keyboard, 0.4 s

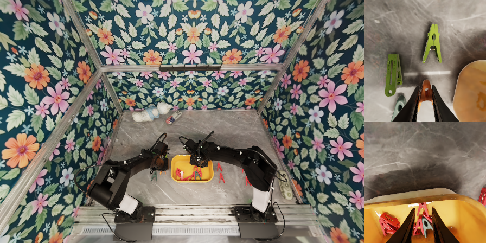R 83 853 375, -2 97 22, 98 6 -18, 31. L -130 881 356, 12 98 18, 99 -12 2, 22. Camera 904, -1 77 63, 100 1 0

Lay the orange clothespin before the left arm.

L> f1 z15
